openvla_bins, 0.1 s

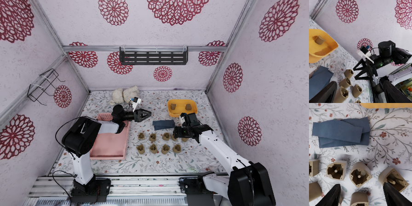R 164 194 759, -25 27 93, 97 7 24, 66. L -34 70 729, 100 -9 0, 1 7 -100, 72. Camera 799, 0 -64 -77

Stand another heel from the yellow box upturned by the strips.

129 118 135 127 129 125 195 128 128 128 128 128 128 210
